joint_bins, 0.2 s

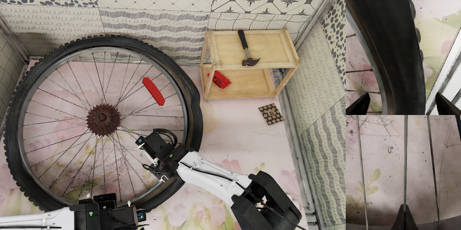R joints 49 98 61 -33 8 -7, 264 -48 56, 31 14 -94, 77 -62 16, 3. L joints -77 79 43 -52 -15 5, 87 106 55, 22 0 -97, -96 -15 -22, 92. Camera 5 -56 881, 48 -3 -88, 2 -100 4

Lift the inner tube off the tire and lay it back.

112 132 137 123 120 93 0 129 128 128 128 127 129 255
